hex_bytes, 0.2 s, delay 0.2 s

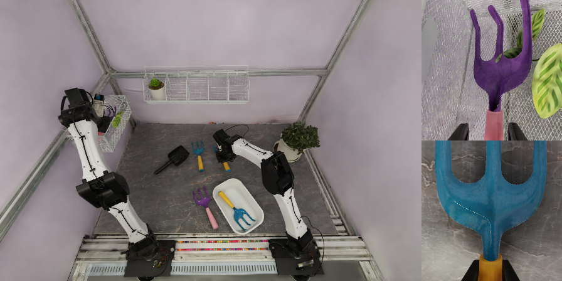R 70 835 552, -8 95 29, 95 -1 32, 20. L -489 537 535, -35 74 57, 93 35 11, 37. Camera 868, 0 77 64, 100 0 0

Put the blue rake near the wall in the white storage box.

61579462682F8887ADFFF92484464A894897795981
